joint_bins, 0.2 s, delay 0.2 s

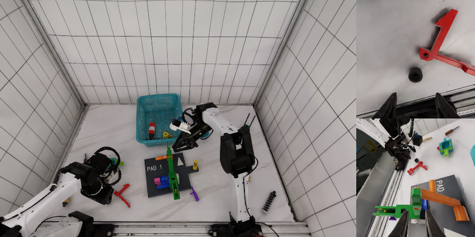R joints 18 124 106 -93 -62 -80, 301 -52 183, -43 79 -43, 84 19 -50, 22. L joints -20 60 36 -65 0 2, 128 256 66, -2 -1 -100, -37 -93 2, 50. Camera -123 -60 886, 65 0 -76, 0 -100 0

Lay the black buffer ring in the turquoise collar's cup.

128 128 128 128 128 128 59 127 129 115 144 127 133 136
